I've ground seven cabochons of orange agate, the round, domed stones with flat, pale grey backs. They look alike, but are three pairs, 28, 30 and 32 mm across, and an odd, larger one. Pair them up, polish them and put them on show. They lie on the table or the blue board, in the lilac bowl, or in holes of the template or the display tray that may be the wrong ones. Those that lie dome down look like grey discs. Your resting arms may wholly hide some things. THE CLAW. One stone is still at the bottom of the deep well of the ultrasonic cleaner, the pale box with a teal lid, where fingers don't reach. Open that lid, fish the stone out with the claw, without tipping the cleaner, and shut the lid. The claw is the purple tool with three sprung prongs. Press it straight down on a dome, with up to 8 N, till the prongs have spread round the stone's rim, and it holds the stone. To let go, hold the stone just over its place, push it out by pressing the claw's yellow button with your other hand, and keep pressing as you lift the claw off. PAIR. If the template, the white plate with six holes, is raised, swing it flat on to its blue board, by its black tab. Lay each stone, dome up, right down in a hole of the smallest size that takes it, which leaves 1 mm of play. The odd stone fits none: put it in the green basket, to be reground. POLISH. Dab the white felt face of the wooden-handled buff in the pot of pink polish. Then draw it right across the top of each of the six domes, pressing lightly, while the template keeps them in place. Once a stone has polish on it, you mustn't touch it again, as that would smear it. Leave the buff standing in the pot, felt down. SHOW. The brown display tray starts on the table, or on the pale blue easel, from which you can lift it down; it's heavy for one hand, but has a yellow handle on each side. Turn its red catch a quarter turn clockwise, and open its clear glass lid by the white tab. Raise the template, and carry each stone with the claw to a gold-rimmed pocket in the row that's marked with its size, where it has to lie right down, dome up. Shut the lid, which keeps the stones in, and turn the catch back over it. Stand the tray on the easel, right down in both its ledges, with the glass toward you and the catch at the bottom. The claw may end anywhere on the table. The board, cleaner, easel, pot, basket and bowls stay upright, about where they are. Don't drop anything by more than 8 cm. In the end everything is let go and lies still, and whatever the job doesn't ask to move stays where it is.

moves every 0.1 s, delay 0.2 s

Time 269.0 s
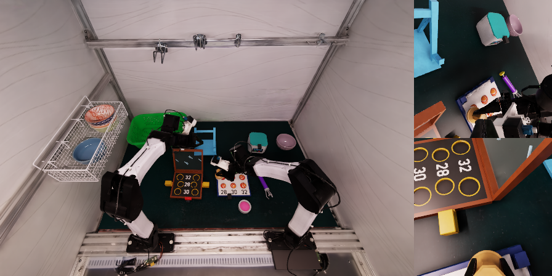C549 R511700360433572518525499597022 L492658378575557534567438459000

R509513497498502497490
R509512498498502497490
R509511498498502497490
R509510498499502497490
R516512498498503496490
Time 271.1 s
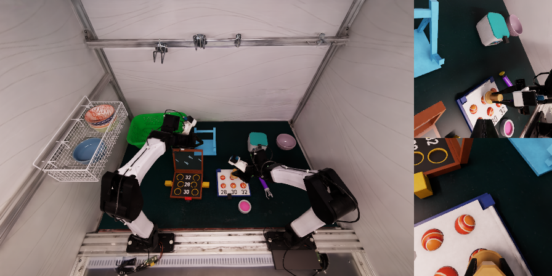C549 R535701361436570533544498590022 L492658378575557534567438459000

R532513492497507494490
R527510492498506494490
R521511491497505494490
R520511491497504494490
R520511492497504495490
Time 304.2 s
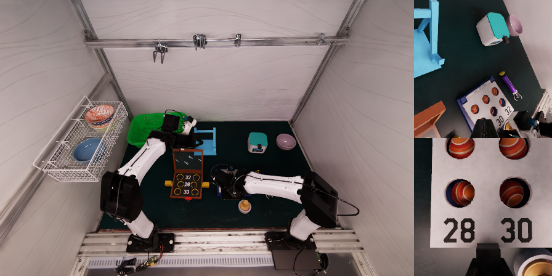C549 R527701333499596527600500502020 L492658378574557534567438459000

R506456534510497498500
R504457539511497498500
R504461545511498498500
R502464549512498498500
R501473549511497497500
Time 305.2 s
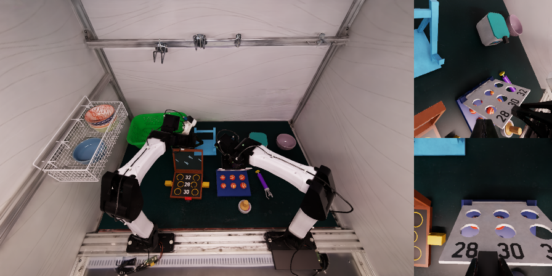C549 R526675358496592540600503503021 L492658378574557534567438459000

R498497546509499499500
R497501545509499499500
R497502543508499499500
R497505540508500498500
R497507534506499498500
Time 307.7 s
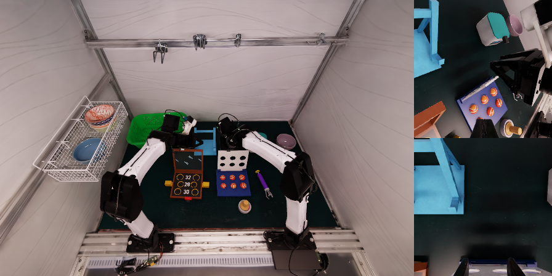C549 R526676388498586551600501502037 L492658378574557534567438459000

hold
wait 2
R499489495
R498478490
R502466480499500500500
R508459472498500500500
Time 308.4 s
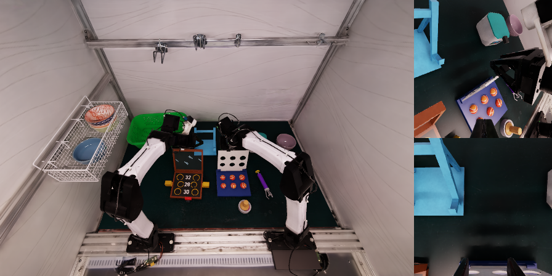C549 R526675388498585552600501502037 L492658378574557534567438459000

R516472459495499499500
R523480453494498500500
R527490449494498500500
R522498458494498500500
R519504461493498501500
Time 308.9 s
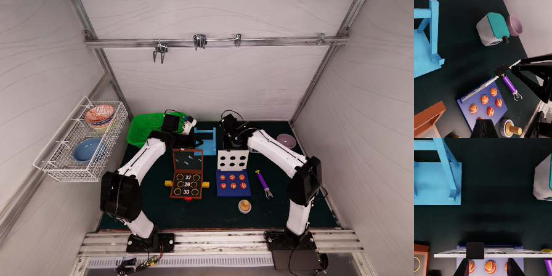C549 R532666378500587550600499502037 L492658378574557534567438459000

R519507461492497502500
R523509456491497502500
R519503464493497503500
R519503465493496502500
R523508465492496502500
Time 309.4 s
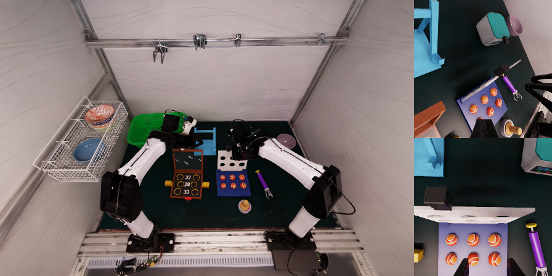C549 R539670366501590543600497504037 L492658378574557534567438459000

R528515460489496501500
R522511466491496501500
R521512468491495501500
R523516468490494501500
R529521465488494501500
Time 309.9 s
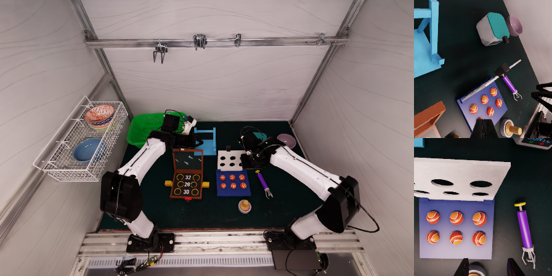C549 R549674357501594535600497507037 L492658378574557534567438459000

R522515471490495502500
R520516474489494502500
R521520474488493502500
R527527471486493501500
R521521475488493501500
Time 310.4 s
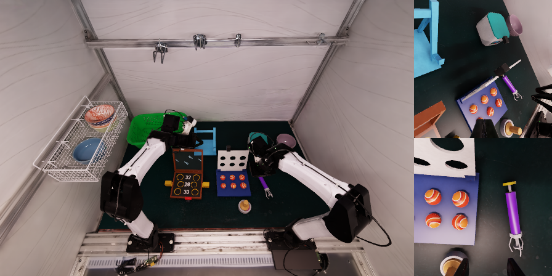C549 R559682349502597525599496510037 L492658378574557534567438459000

R517521483487492502500
R517524490485491502500
R519532491482491501500
R513534502481491501500
R502528512482490502500
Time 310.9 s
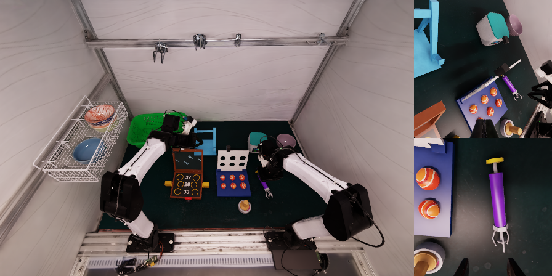C549 R571691346504599510599495515037 L492658378574557534567438459000

R495517517487491503500
R491507519491493504500
R491502513492495504500
R491502509492497503500
R493502501491498503500
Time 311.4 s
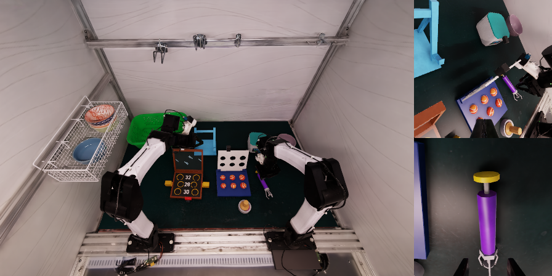C549 R573702356506600494597495524037 L492658378574557534567438459000

R495503495491498502500
R497503492492499502500
R498504492493499503500
R499504492493500503500
R498503493494500503500
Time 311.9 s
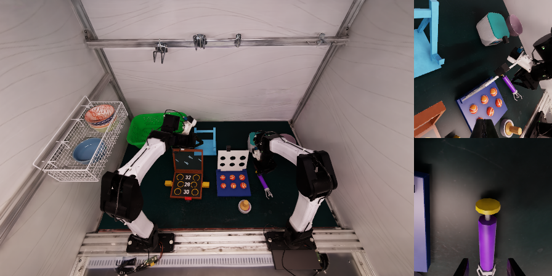C549 R572705361507599491596496527037 L492658378574557534567438459000

R497503493494500503500
R498504493495500503500
R498502492495500503500
R497501492496500503500
R496499492496500503500
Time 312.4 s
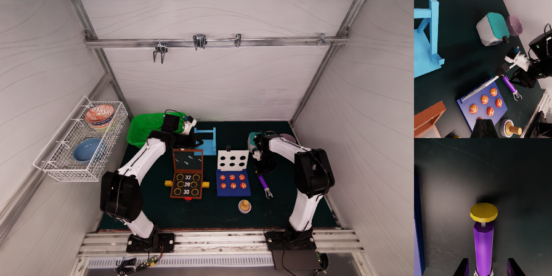C549 R573707361507599488596496527037 L492658378574557534567438459000

R495499491496500503500
R495499491496500503500
R495499491496500503500
R496499491496500503500
R497499492496500502500
R498499493497500501500
R499499495
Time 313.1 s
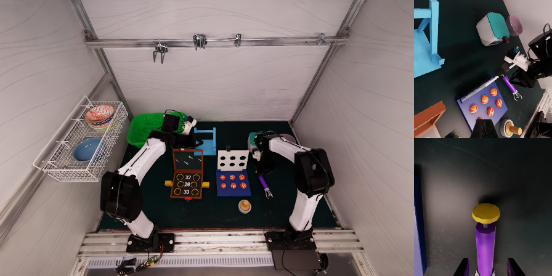C549 R573707361505599487596498527037 L492658378574557534567438459000

R500499498
hold
hold
hold
hold
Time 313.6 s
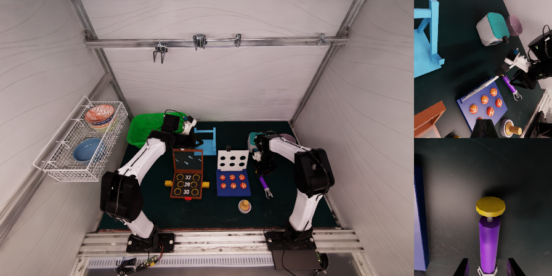C549 R573707359504599484596500527037 L492658378574557534567438459000

R501507501496500499500
R502513501493500498500
R502517500490500498500
R502513498492500498500
R502509497495500499500
R502506498
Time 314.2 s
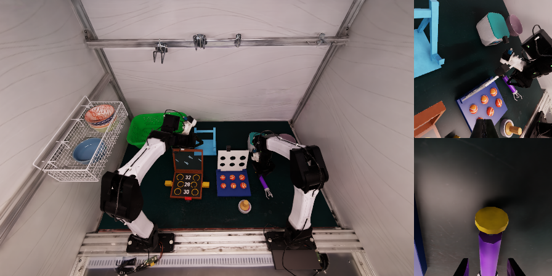C549 R572711360506597477596500527037 L492658378574557534567438459000

R502508499
R502511499
R502511499
R501511499
R501511499
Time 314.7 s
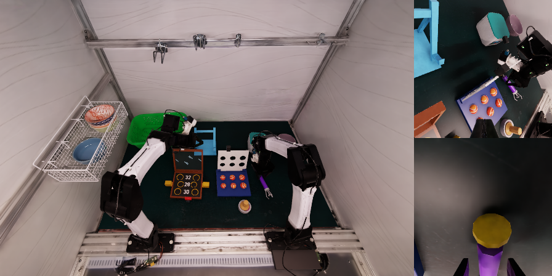C549 R573713359506597475596500527037 L492658378574557534567438459000

R501510498
R501509498
R502507497
R502507497
R502507497
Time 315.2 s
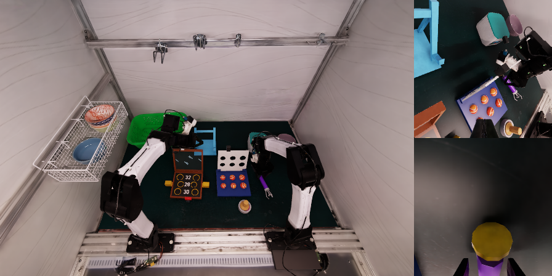C549 R573714360506597476596500527037 L492658378574557534567438459000

R502506497
R501505497
R501503499
hold
hold
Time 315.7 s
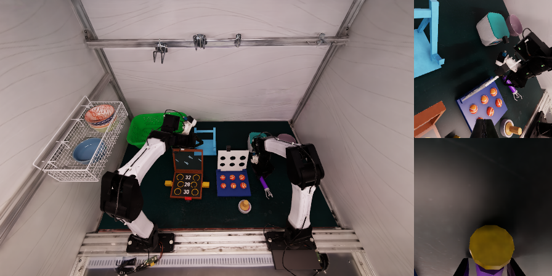C549 R573715359506597475596500527037 L492658378574557534567438459000

hold
hold
R500500499500500499462
R500500499500500499462
R500500499500500500480
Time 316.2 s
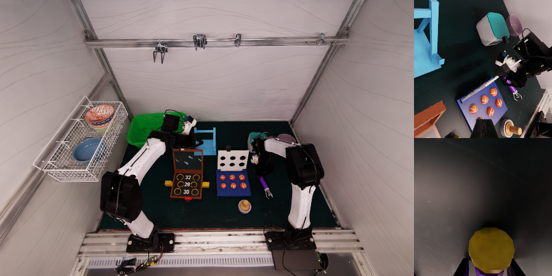C549 R573716359506597475596500527029 L492658378574557534567438459000

R500500500500500500480
R500500500500500499480
R500488499
R500476499
R498463500506499503490
R494451502513498506490
R490447503521497510490
R487451501524495512490
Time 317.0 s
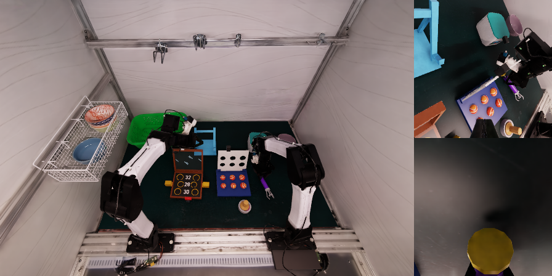C549 R573711359506597478596501527021 L492658378574557534567438459000

R484461502524494513490
R481466506525494513490
R479467509527493514490
R477465510528493515490
R476464511529493515490
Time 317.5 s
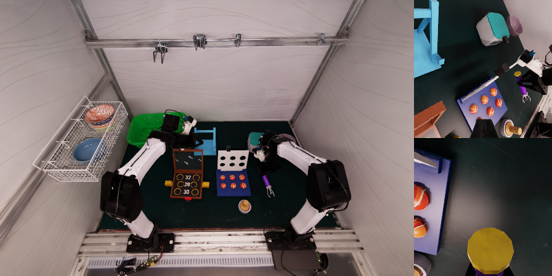C549 R570698356495600501595504531021 L492658378574557534567438459000

R474464512530493515490
R473464511530493515490
R473463512531493516490
R473462513532493516490
R472461514532493516490
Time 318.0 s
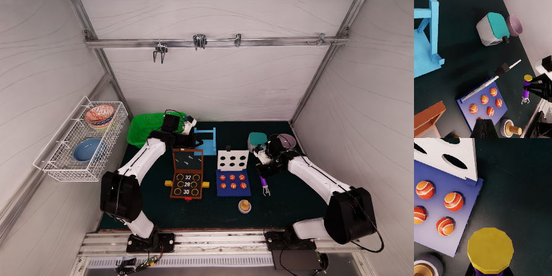C549 R565690354480594528592508540021 L492658378574557534567438459000

R471460514532494517490
R470458514533494517490
R470457513533494518490
R470455513534494518490
R469452513534495519490
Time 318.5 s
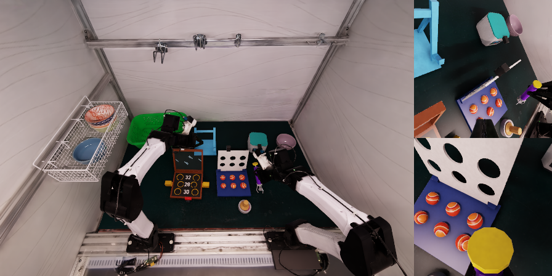C549 R558684353464578552587507549021 L492658378574557534567438459000

R468450512535495519490
R464444511536495520490
R462439510536496520490
R459437508532499519490
R458436507527501517490
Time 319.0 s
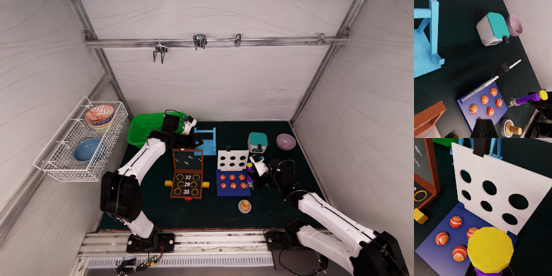C549 R547680351448555566580505559021 L492658378574557534567438459000

R461439506522503515490
R463453506516505513490
R464460507513507512490
R471460509512507513490
R478465510512507514490
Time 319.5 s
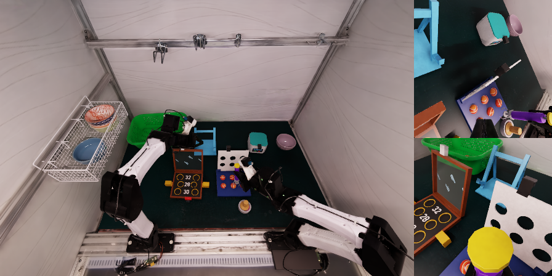C549 R529675348440540570575498566021 L492658378574557534567438459000

R484467511512507514490
R485471508511505514490
R488474506509504513490
R492476505508504512490
R493477504508504512490
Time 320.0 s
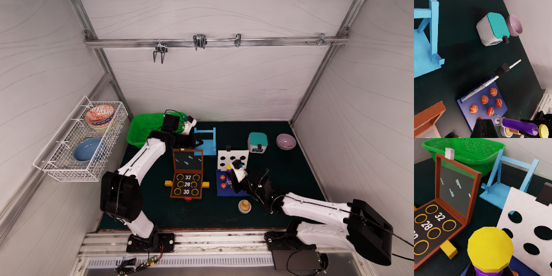C549 R523676348442536573577497563021 L492658378574557534567438459000

R493479504507503511490
R493480503507503511490
R494478504507503511490
R494478503507502511490
R494478503506502511490
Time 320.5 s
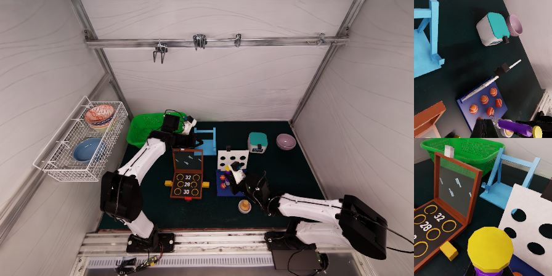C549 R521679348443535574578497562021 L492658378574557534567438459000

R494477503506502511490
R494475503506502510490
R495474504506502510490
R495474504506502510490
R496474504506502510490
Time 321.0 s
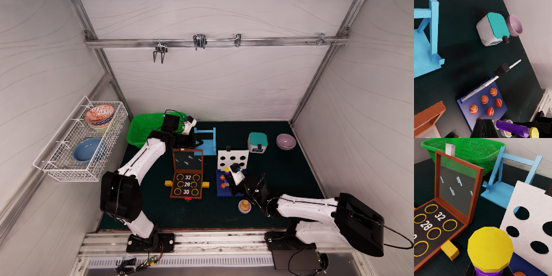C549 R521680348442535574578497562021 L492658378574557534567438459000

R496474504506502510490
R496476504505502509490
R497480503505501508490
R498484502504501506490
R498488501503500504490
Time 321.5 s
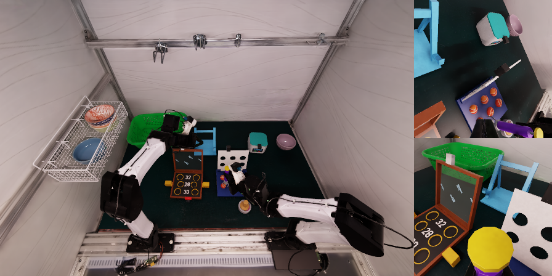C549 R520677348442530576579499561021 L492658378574557534567438459000

R499493500
R500497500
hold
hold
hold
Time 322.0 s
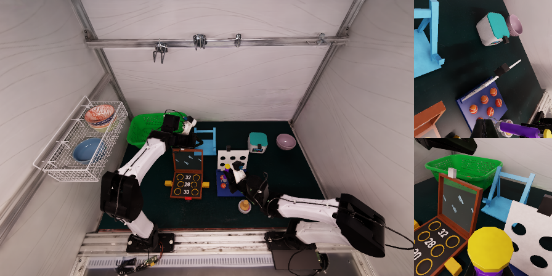C549 R520673349441525577580501561021 L492658378574557534567438459000

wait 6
R498508499
R496514498
R497520499
R498524498
R500518498
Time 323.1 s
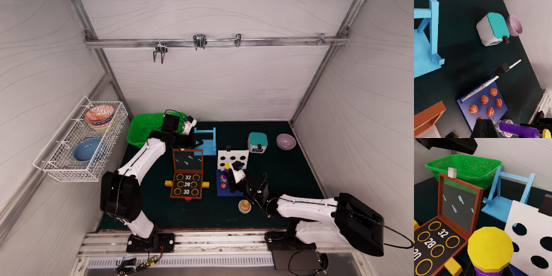C549 R519676349441525577579501561021 L492658378574557534567438459000

R500512499
R499510499
R500512498
R501514498500500499490
R501512498
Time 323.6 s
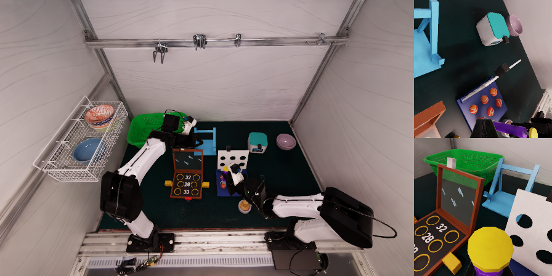C549 R519680349441526577579501561021 L492658378574557534567438459000

R501509498
R502512497499500499490
R502514497
R502514497
R502513497
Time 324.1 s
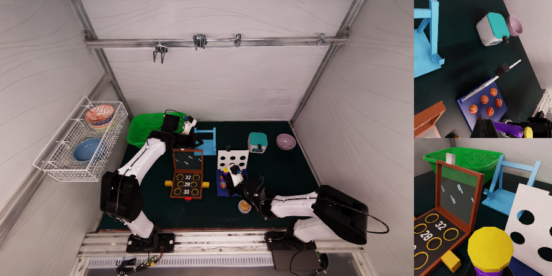C549 R519682349441525577579501561021 L492658378574557534567438459000

R502511497
R503511497
R503512497
R503511497
R502511497498500497490
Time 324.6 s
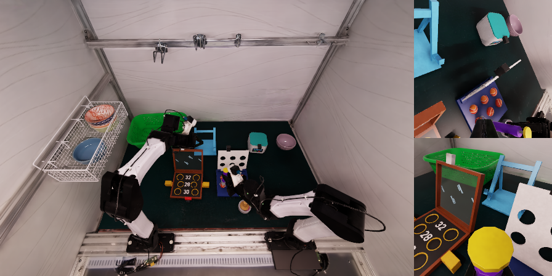C549 R519683349441524577579501561021 L492658378574557534567438459000

R502511497498500497490
R502511497498500497490
R502510498498500497490
R502508499498500497490
R502507499498501497490
